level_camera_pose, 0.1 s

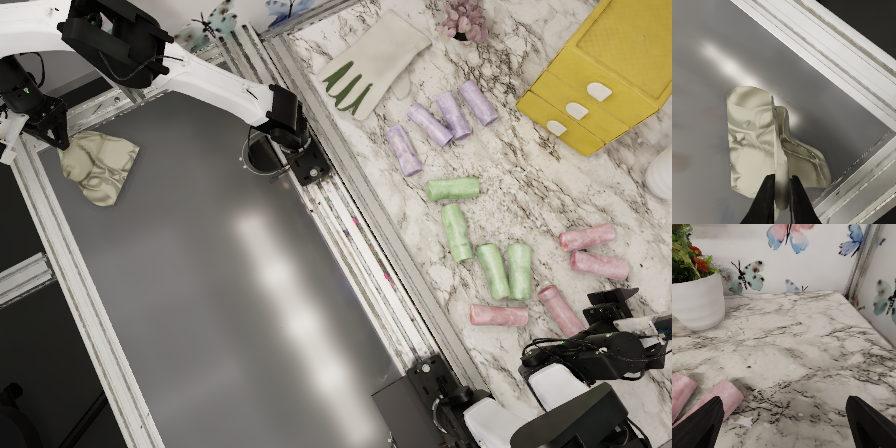R 535 782 9, 89 27 37, 39 -1 -92, 86. L -526 783 335, 7 92 -38, -91 22 36, 9. Camera 881, 0 98 22, 100 0 0
R634695252589527537539499408086 L369696334507592462409522536009

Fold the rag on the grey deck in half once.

L368700334513590459411529535000
